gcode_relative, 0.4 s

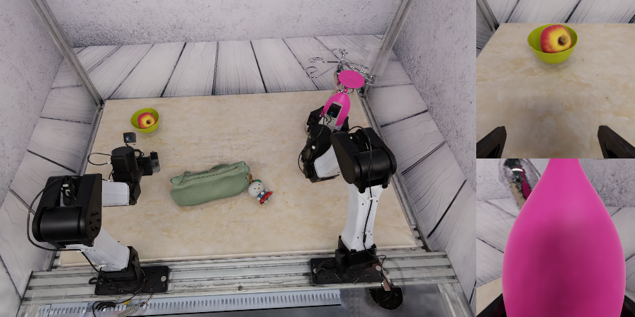R 468 -340 167, 82 -56 4, -56 -82 -7, 79. L 394 326 86, 87 10 -48, 9 -99 -6, 86. Camera -186 -5 892, 56 -1 -83, -4 -100 -2

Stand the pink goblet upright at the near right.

T1 G91 G1 X10.9 Y0.4 Z-1.9 A-1.7 B0.8 C-0.1 S38.3
